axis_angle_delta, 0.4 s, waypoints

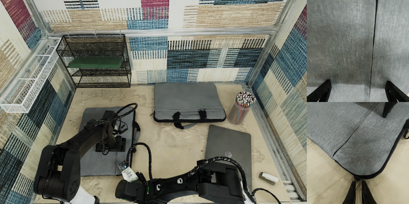R 147 171 25, 60 44 -67, 58 -81 -2, 10. L 280 249 46, 12 -1 -99, -2 -100 1, 88. Camera -124 40 876, 64 1 -77, -1 -100 -3

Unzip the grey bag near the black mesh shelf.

right position: 0.3 -0.9 0.0; rotation: 0.04 -0.15 0.99 7.5; gripper: 0.0
left position: -0.7 0.3 -0.9; rotation: 0.26 0.93 0.25 2.1; gripper: 8.8
